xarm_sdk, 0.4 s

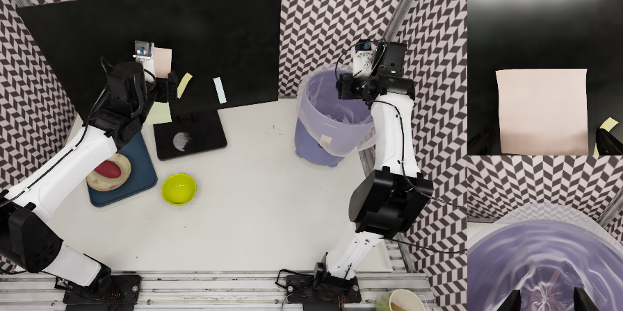R 500 -382 303, 78 5 -63, 6 -100 0, 45. L 478 154 362, 98 -6 -21, -8 -99 -9, 91. Camera -114 -46 861, 55 -1 -84, 0 -100 1
right.set_servo_cartesian([499.5, -381.7, 303.1, 179.6, -51.0, 4.0])
right.set_gripper_position(415)
left.set_servo_cartesian([477.5, 154.2, 361.7, -157.5, -76.7, -26.4])
left.set_gripper_position(842)

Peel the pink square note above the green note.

right.set_gripper_position(412)
left.set_servo_cartesian([482.7, 155.1, 358.5, -158.5, -76.1, -25.2])
left.set_gripper_position(850)
